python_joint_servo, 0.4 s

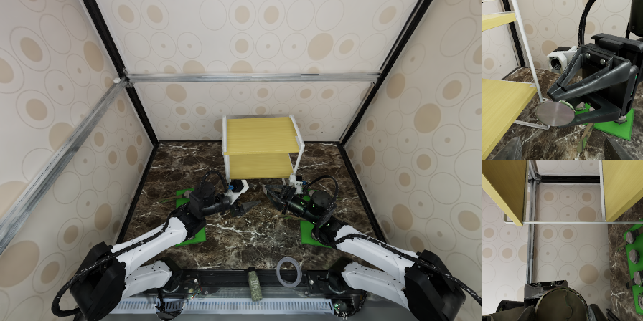R joints 36 61 24 37 -21 87, 256 -50 253, 55 84 -2, 2 -4 -100, 39. L joints -39 64 33 24 31 11, 234 7 263, 35 -93 -11, -94 -34 -11, 62. Camera -119 53 876, 64 0 -77, 0 -100 1
right.servo_j([0.630, 1.063, 0.412, 0.640, -0.372, 1.512])
right.gripper.move(0.039)
left.servo_j([-0.682, 1.123, 0.574, 0.422, 0.534, 0.190])
left.gripper.move(0.062)

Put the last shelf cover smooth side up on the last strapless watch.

right.servo_j([0.645, 1.033, 0.430, 0.740, -0.391, 1.506])
right.gripper.move(0.035)
left.servo_j([-0.693, 1.118, 0.603, 0.494, 0.514, 0.188])
left.gripper.move(0.063)
